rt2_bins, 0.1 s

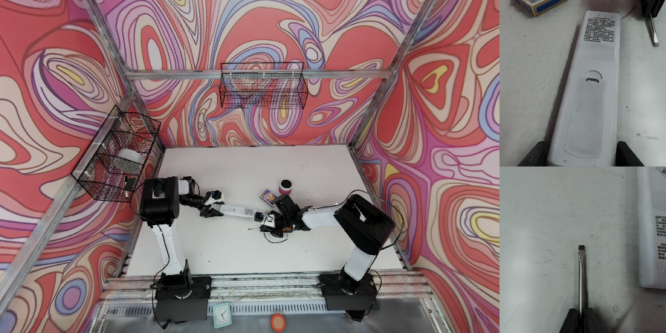R 223 0 14, 6 69 -73, 100 -7 2, 4. L 323 190 17, -1 -82 -58, -100 1 1, 52. Camera -141 57 891, 64 -1 -77, -2 -100 -1

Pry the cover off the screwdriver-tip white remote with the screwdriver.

0 128 128 135 128 128 128 255 128 128 128 128 129 128 221
